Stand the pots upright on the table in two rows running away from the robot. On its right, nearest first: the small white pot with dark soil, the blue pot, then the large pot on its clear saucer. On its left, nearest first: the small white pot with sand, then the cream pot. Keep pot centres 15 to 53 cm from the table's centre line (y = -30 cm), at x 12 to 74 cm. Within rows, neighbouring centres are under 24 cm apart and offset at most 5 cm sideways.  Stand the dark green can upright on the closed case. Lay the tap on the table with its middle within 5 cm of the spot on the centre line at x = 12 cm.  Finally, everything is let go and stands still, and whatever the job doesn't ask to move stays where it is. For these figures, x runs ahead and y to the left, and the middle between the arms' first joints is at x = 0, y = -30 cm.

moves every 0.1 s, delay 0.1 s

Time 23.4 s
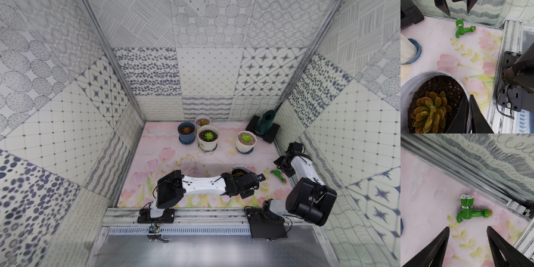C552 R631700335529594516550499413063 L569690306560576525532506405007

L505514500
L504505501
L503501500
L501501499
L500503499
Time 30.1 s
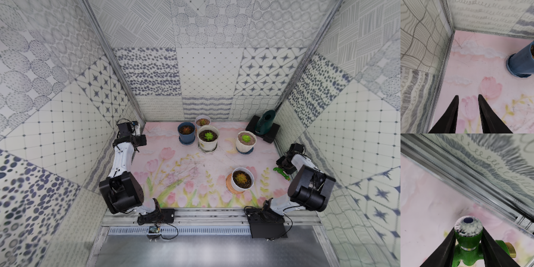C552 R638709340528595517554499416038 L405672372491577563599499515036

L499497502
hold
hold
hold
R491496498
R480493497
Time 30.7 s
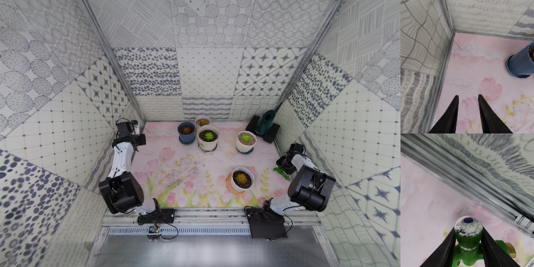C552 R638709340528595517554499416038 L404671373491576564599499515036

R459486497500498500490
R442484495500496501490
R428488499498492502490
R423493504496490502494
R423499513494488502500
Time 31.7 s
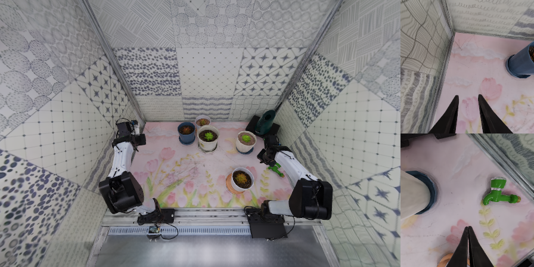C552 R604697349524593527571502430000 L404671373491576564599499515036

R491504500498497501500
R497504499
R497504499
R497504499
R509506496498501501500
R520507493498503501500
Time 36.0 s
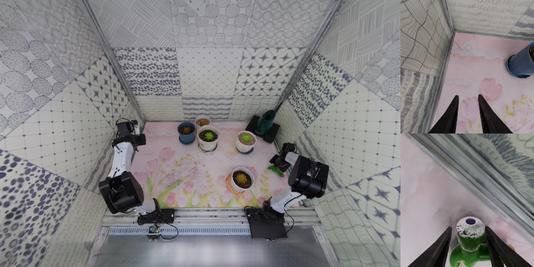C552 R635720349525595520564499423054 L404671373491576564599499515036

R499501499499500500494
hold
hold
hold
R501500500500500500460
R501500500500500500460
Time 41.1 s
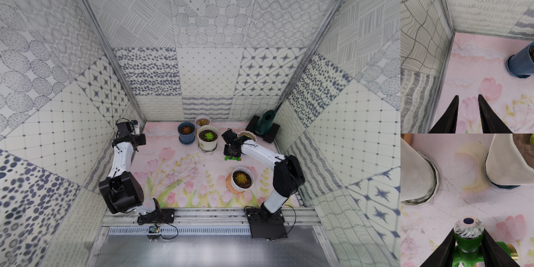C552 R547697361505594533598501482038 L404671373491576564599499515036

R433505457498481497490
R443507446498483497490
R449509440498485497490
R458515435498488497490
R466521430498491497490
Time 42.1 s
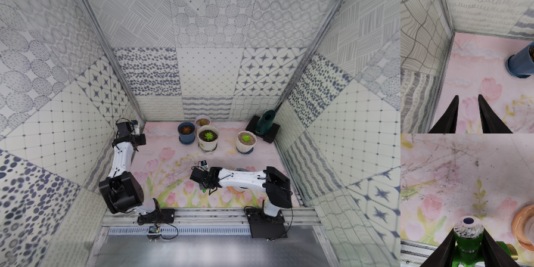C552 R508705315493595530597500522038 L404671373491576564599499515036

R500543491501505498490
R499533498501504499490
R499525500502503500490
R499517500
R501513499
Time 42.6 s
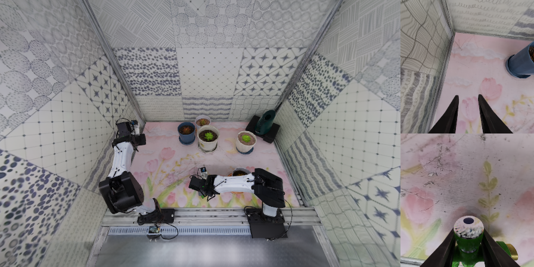C552 R507717311494595531598500518038 L404671373491576564599499515036

R502511499
R504511498500500496490
R505511497500500496521
R505509497500500496521
R504505498500500497519
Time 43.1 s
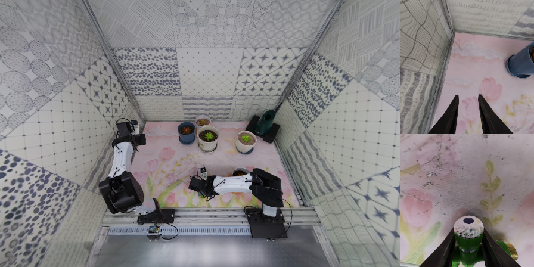C552 R507719311495595532598500518048 L404671373491576564599499515036

R503502499
R502502500
hold
hold
hold
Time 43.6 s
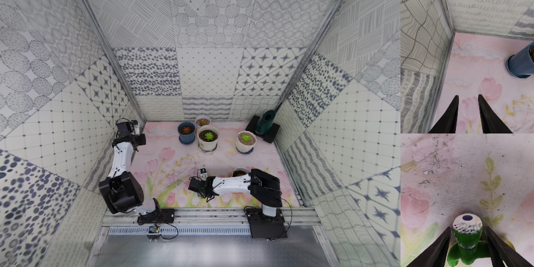C552 R507720311496595532598498518057 L404671373491576564599499515036

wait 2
R500484500
R500469500
R499462500
R498458501
R502459504
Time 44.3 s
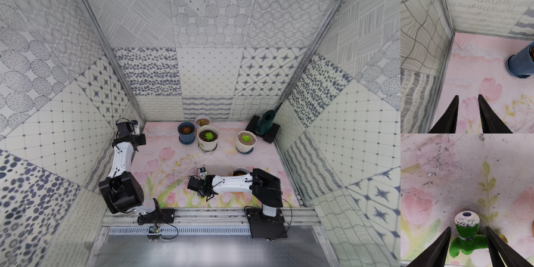C552 R507715311498595531598496518057 L404671373491576564599499515036

R507461507
R521459524502500502500
R532456539504499502500
R545453555509498502500
R552455558512495501500
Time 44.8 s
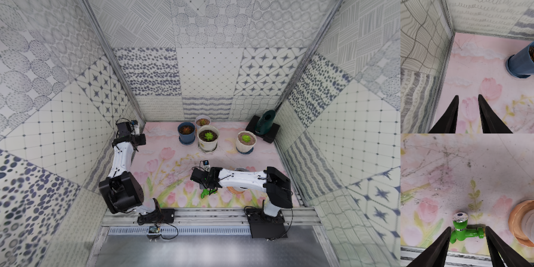C552 R512702319496594534599499515057 L404671373491576564599499515036

R558461555514492499491
R558463555516491499491
R558464555518490499487
R557464555519489500491
R554466558519489501491
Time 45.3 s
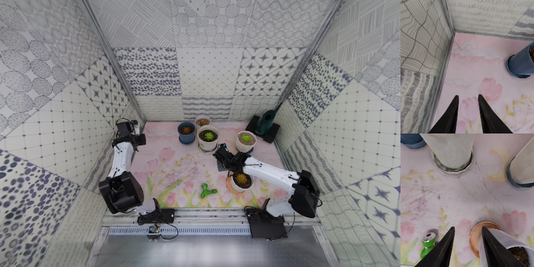C552 R538689342497588548599495514043 L404671373491576564599499515036

R551468560518488501495
R544474558515487502500
R539479556513487502500
R530483547510487503500
R522486541508488503500
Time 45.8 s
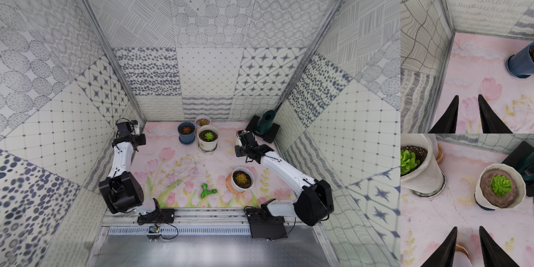C552 R564682363498581559599492514037 L404671373491576564599499515036

R511486533507488504500
R505482528508490504500
R498481520509491504500
R494482515508493504500
R493483512508494503500
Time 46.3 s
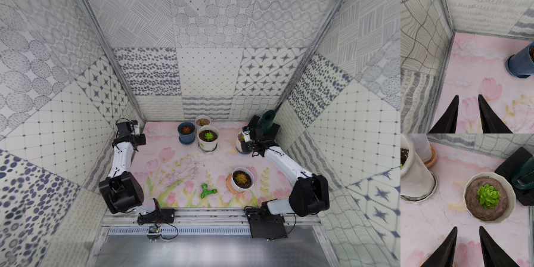C552 R572683371495581559598492520037 L404671373491576564599499515036

R493483511507496503500
R494484511507496503500
R495484511507497503500
R495485510506497503500
R497489507505498502500
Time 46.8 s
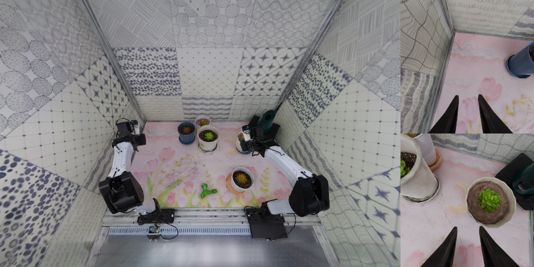C552 R571681372491579561597493523037 L404671373491576564599499515036

R499493504503499502500
R500497501
hold
hold
hold
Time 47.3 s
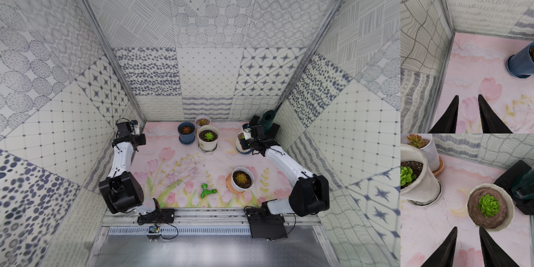C552 R570679374489576564597494524037 L404671373491576564599499515036

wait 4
R499501509
R496505519
R493512535
R491521546
R492532542
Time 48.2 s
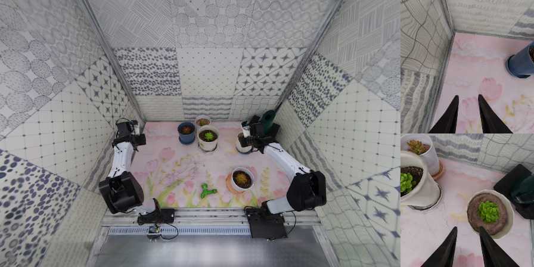C552 R569679380489576564597494524037 L404671373491576564599499515036

R493535534
R496533522
R497529516
R498524510
R499525504
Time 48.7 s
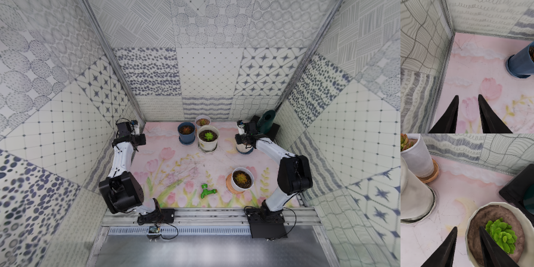C552 R567689391489576565597494524037 L404671373491576564599499515036

R500524500498500499490
R500522499497500499490
R500519498497500499495
R501519498496500499500
R501520497496500499500
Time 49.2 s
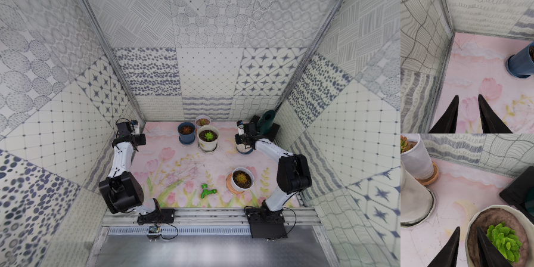C552 R566690392488574566597494524028 L404671373491576564599499515036

R501520496495500499500
R501518496496500499490
R501511498497500499490
R500504499499500499494
hold
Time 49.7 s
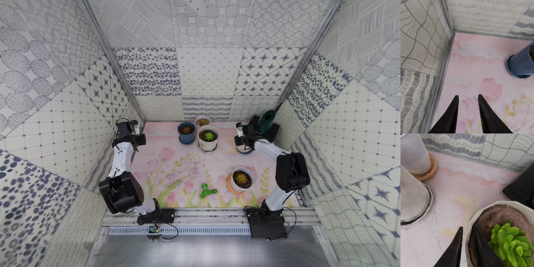C552 R567695391489576564597494524018 L404671373491576564599499515036

hold
hold
R500501500500499500482
R500501500500499500482
R499501499499499500493
R499501498499500500494
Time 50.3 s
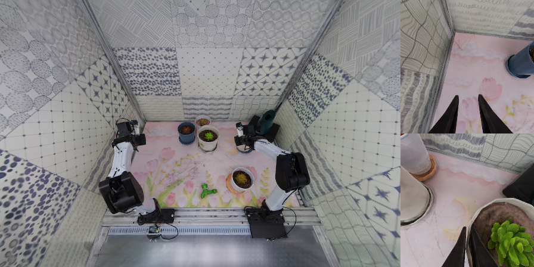C552 R567695392489576564597494525007 L404671373491576564599499515036

R500501498499500500494
R501501499499500500494
R501494499
R500487498
R500477498
R500468499
R500464501
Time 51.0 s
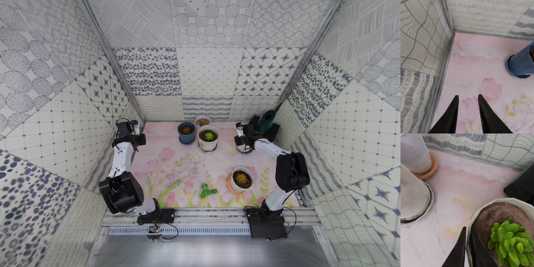C552 R566695390488578561597495525007 L404671373491576564599499515036

R500461504504501500494
R501462508507501500494
R501463510509501500494
R501464513510501501494
R501463513511501501494
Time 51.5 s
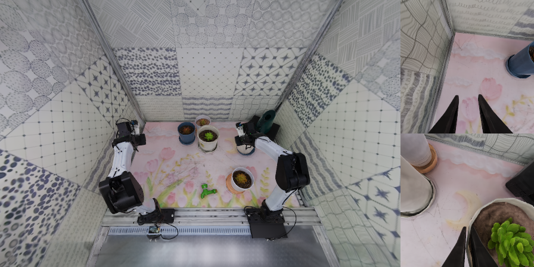C552 R567694388489582556596496526007 L404671373491576564599499515036

R501464513511501501494
R499464513511501501494
R499464514511501501494
R500465514512501501494
R501468514512501501494
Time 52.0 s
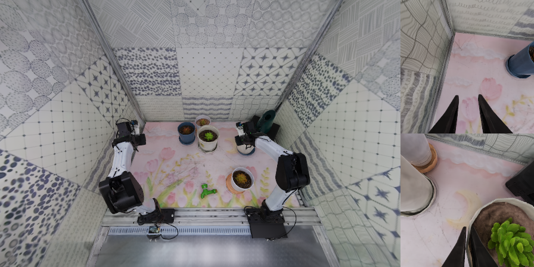C552 R567692388489583555596496526007 L404671373491576564599499515036

R501475511510501500494
R500485510507501500494
R500495508504501499494
R501501505
R501503502
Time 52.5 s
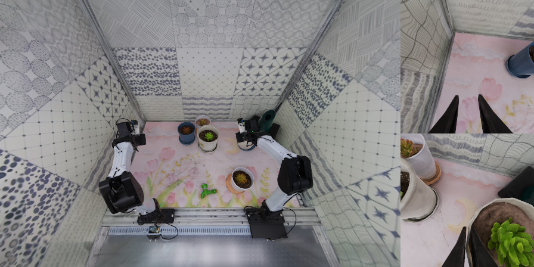C552 R567684391488577563597494525007 L404671373491576564599499515036

R501504502
R500504501
R500504501
R500504500
R500504500
R500504500
R500504500
R500504500
R493501492
R487498484
R473494468499497500494
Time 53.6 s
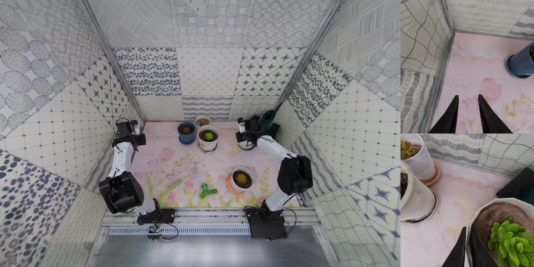C552 R567684391490576564597493524007 L404671373491576564599499515036

R461491452499494501494
R450489437499490501494
R446488432499488501494
R446494432498486500494
R448501432497486499494
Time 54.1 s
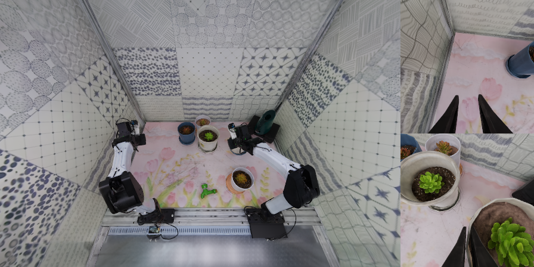C552 R547679374480575563593494537007 L404671373491576564599499515036

R450508434496484498494
R451511435496483497494
R449510439496482496494
R447508443497481496494
R443507450498480496494
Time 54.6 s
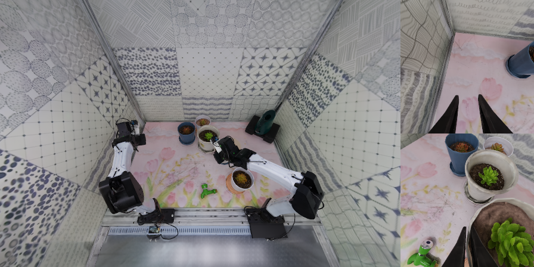C552 R520679350462575555579495561007 L404671373491576564599499515036

R439507459498480496494
R431507474499480497494
R427505484499479497494
R425506497500478498494
R423506506500478498494
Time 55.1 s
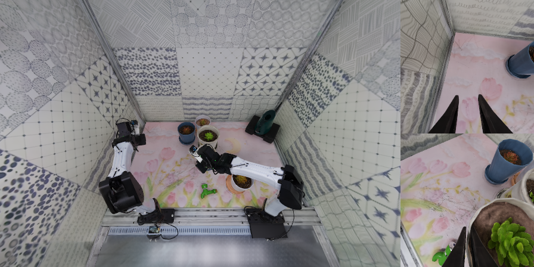C552 R491680339450576542560494580007 L404671373491576564599499515036

R428510512500481498494
R433513515499483497494
R445516512498487496494
R455517509497491496494
R468518505497494495494
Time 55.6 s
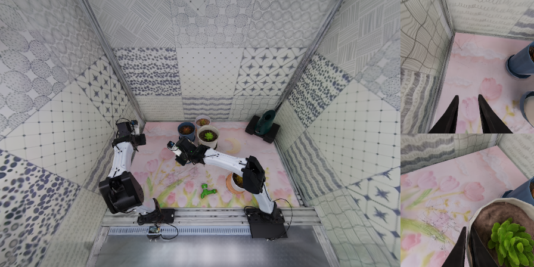C552 R461684350442574535546493589007 L404671373491576564599499515036

R475518502497495495494
R484522498497495495494
R489525494497495496494
R496524490497496496494
R498520489497496497494
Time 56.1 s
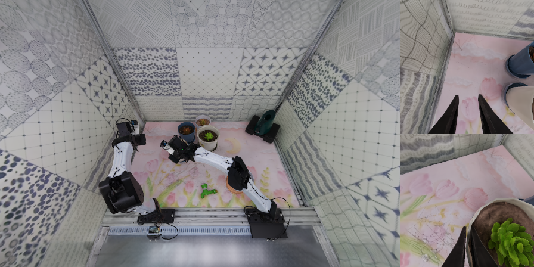C552 R451691355444575534544493589007 L404671373491576564599499515036

R498511489498496498494
R499506490498496499494
R499506490498496499494
R498506489498496499494
R499506489498496499530
R499506490498496499530
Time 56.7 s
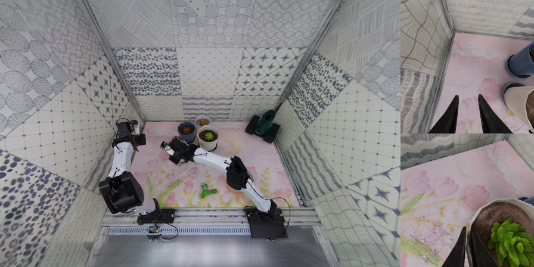C552 R451693355444576534544493590011 L404671373491576564599499515036

R501508489497497498521
R507515485494498494500
R510518486493499493500
R511517488493499493500
R511516491494500494500
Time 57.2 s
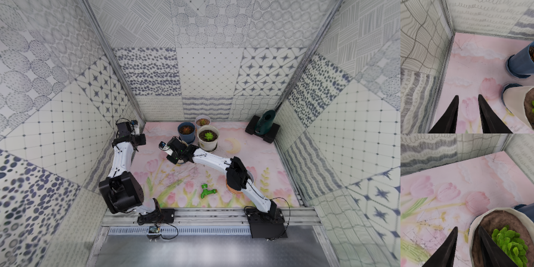C552 R449692354441573534542491591035 L404671373491576564599499515036

R509511495496500496500
R506506498497501498500
R502500500
hold
hold
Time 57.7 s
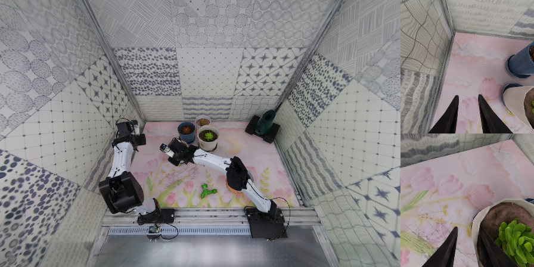C552 R451695352444577531540493591035 L404671373491576564599499515036

hold
hold
hold
hold
R500486501
R500473502
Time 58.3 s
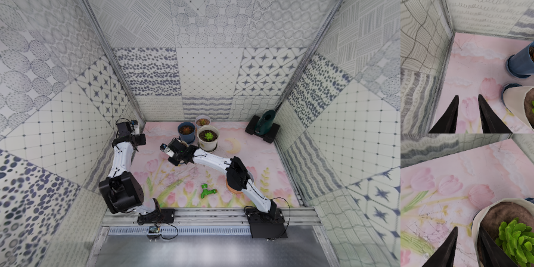C552 R451695352444577530541494591035 L404671373491576564599499515036

R499467502
R499474502
R504492501499500497500
R507501502498500495500
R524507512498502495500
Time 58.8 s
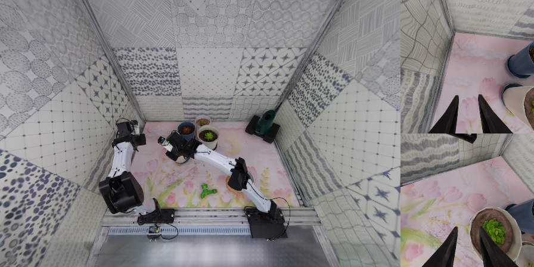C552 R451677352440573532542494591035 L404671373491576564599499515036

R540508523498505495500
R562507535497513497500
R571488546500519502500
R573475549503525507505
R570473548504529509505
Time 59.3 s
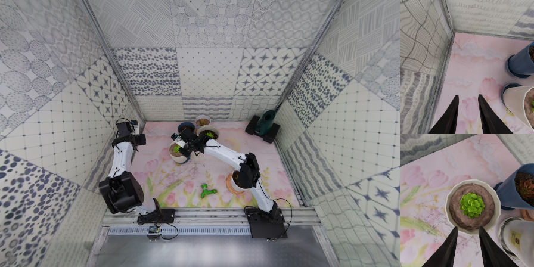C552 R473681361452581534554497584036 L404671373491576564599499515036

R570485546503531508506
R572496544502532506500
R574505543501531505505
R577506544501531504500
R575501544502525504500
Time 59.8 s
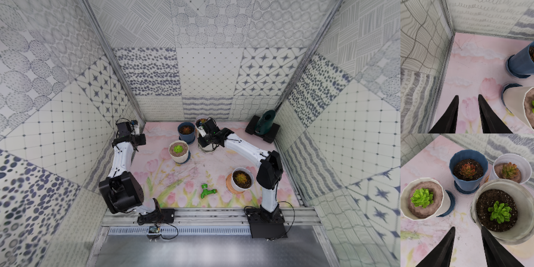C552 R505676376464579549582502558045 L404671373491576564599499515036

R570497543503519504500
R558497535504511503500
R547500528503504502500
R530503518503499501500
R518504513503496500500
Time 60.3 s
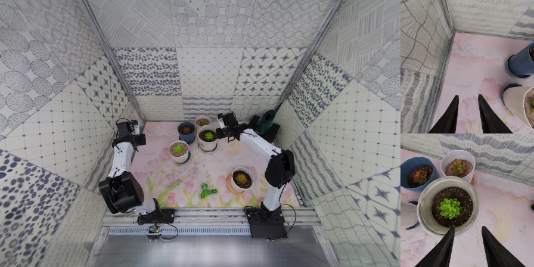C552 R533676391475578557594505535045 L404671373491576564599499515036

R506503507503496500500
R501501505503496500500
R498500505504497500500
R498500504504497499500
R499500504504498499500
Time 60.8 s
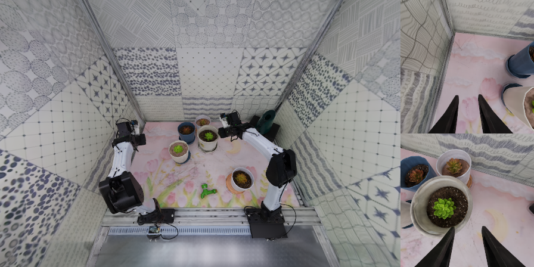C552 R536677392473578556593505537045 L404671373491576564599499515036

R500501504503498499500
R500500504503499500500
R499499503
R500500502
hold
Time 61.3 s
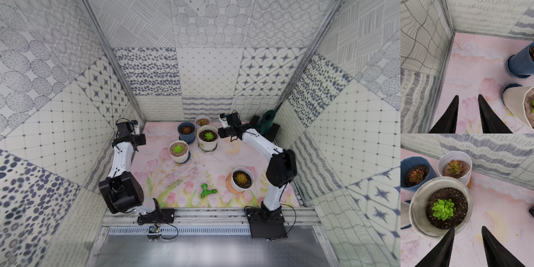C552 R536677393472577558592504539045 L404671373491576564599499515036

hold
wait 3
R495503513
R490506526
R484516541
R481533547497500499500
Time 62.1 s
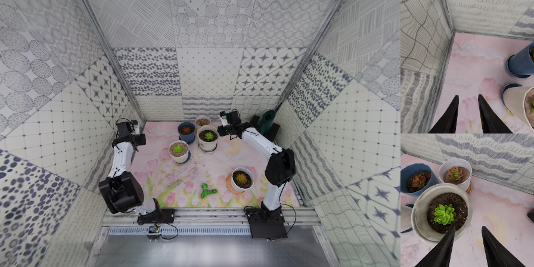C552 R534674398471574561592504539045 L404671373491576564599499515036

R486550534495500497500
R490554521495500497500
R495543510496500498500
R496531507
R497525505499500499489
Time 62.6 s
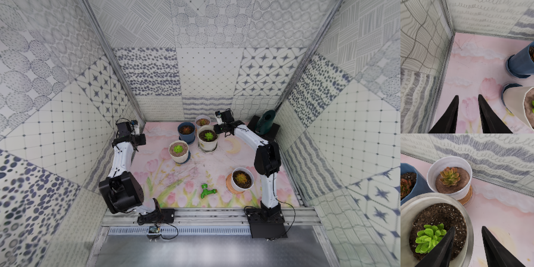C552 R530685408472576559592504538045 L404671373491576564599499515036

R498524503498500499489
R498522503497500499494
R498520503497500499500
R499520502497500499500
R499520502497500499500
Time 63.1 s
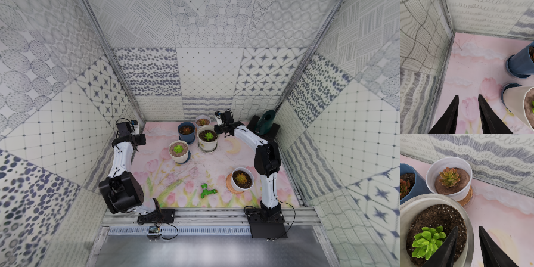C552 R529687409472575560592504538035 L404671373491576564599499515036

R499519501497500499489
R499513500497500499489
R500506500499500499494
hold
R500497500
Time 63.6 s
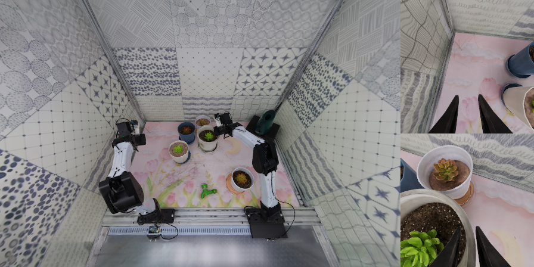C552 R529692409473577558592504538025 L404671373491576564599499515036

R500497500
R500497500500500500475
R500497500500500500475
R500498500500500500486
R501498500500500499486
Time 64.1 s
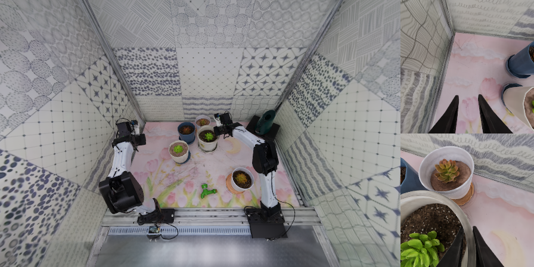C552 R529692409472577558592505539015 L404671373491576564599499515036

R501498500501500499486
R501498500
R501498500
R501498500
R502498500
R501498500
R502498500
R501498500
R502498501
R502498500
R502499500
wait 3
R507499500
R513499500
R523499500500503499490
R533500500499505499490
R544500502499508500490
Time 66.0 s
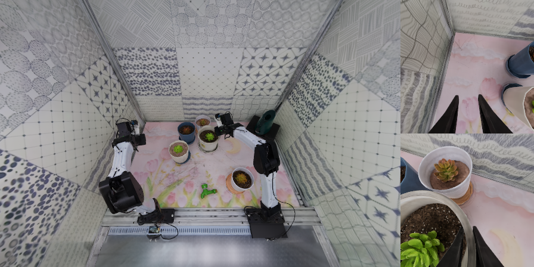C552 R531692408472576558592505538015 L404671373491576564599499515036

R549499504500510500490
R551498506501512500490
R550498508501513499490
R550497509502514499490
R551497510502515499490
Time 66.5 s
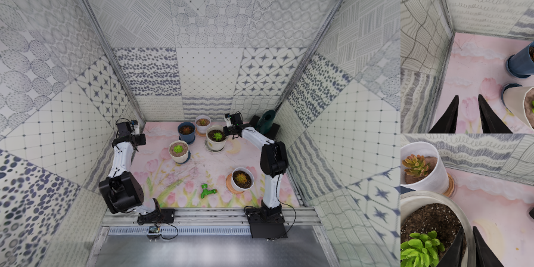C552 R548692408479578559596505527015 L404671373491576564599499515036

R553497511502516499490
R555496512502516499490
R553496514502514499490
R551496514502512499490
R543496514502509499490
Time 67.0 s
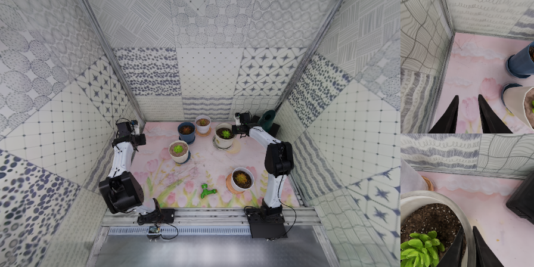C552 R566692411488578562599505512015 L404671373491576564599499515036

R536496514502506499490
R526497513502503499490
R519497512
R511498511
R506498510
